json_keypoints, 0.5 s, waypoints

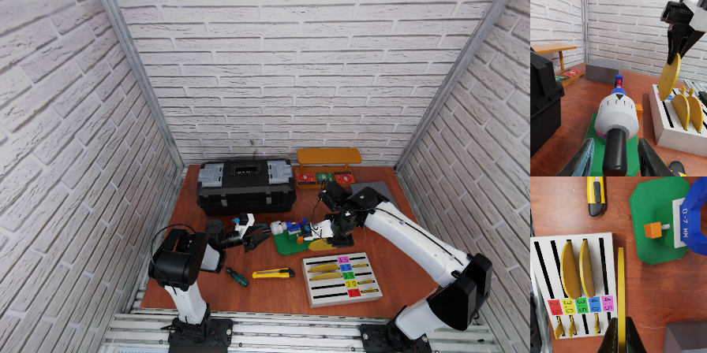R 243 -109 190, 5 12 -99, 99 9 6, 4. L 298 107 139, 31 -95 -4, -95 -31 10, 39. Camera -91 82 894, 65 3 -76, 3 -100 -2
{"right": {"points": [236.9, -124.3, 309.4, 231.0, -110.5, 189.7, 255.1, -108.2, 191.2]}, "left": {"points": [261.5, 221.5, 144.3, 270.3, 98.2, 142.4, 326.5, 116.6, 136.5]}}

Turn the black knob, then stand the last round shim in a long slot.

{"right": {"points": [224.9, -130.3, 290.5, 211.3, -112.4, 172.2, 231.1, -110.0, 172.0]}, "left": {"points": [261.4, 221.5, 144.5, 270.1, 98.2, 142.5, 326.4, 116.6, 136.5]}}
